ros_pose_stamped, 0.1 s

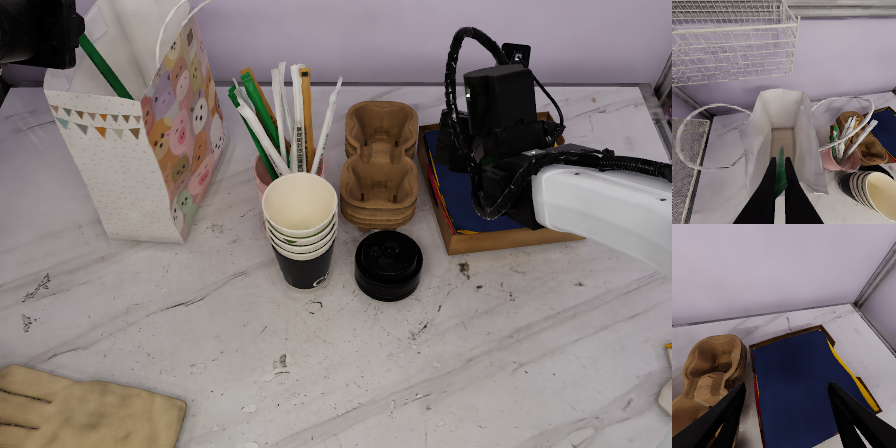R 473 -213 161, 85 -13 -52, -16 -99 0, 85. L 448 256 336, 83 -16 -53, -18 -98 2, 5. Camera -104 -30 722, 61 2 -79, 2 -100 -1
right_pose: {position: {x: 0.4728, y: -0.2126, z: 0.1613}, orientation: {x: 0.868, y: -0.069, z: 0.490, w: 0.038}}
right_gripper: {position: 0.0847}
left_pose: {position: {x: 0.4476, y: 0.2558, z: 0.3365}, orientation: {x: 0.871, y: -0.074, z: 0.482, w: 0.051}}
left_gripper: {position: 0.0051}

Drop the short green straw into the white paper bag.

right_pose: {position: {x: 0.4751, y: -0.1806, z: 0.1508}, orientation: {x: 0.918, y: -0.045, z: 0.392, w: 0.033}}
right_gripper: {position: 0.0841}
left_pose: {position: {x: 0.4525, y: 0.2517, z: 0.3272}, orientation: {x: 0.877, y: -0.075, z: 0.472, w: 0.045}}
left_gripper: {position: 0.0028}
